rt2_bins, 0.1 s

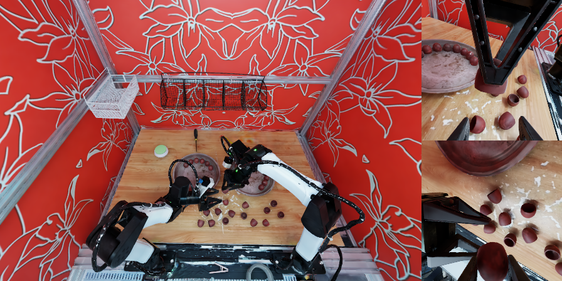R 251 -11 161, -15 46 -88, 20 -85 -48, 28. L 229 29 121, 17 -96 -24, -95 -22 24, 51. Camera -92 60 861, 66 0 -75, 1 -100 1

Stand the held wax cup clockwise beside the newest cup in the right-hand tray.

0 132 120 126 125 123 140 194 124 132 129 137 134 135 144
